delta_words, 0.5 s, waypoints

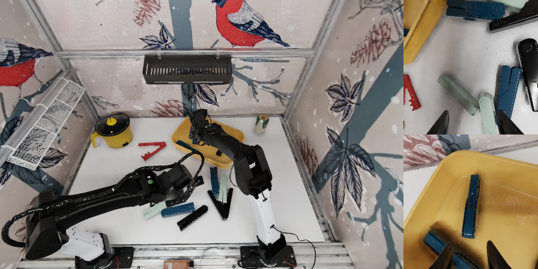R -16 759 649, -13 75 65, 98 20 -3, 35. L -89 730 336, 18 88 44, 30 38 -87, 51. Camera 869, 0 76 65, 100 0 0

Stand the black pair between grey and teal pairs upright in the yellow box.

R left 13 up 55 near 14 tipaway 3 ccw 10 tipleft 16 open 25 L right 44 down 17 near 22 tipnear 14 ccw 10 tipleft 4 close 1
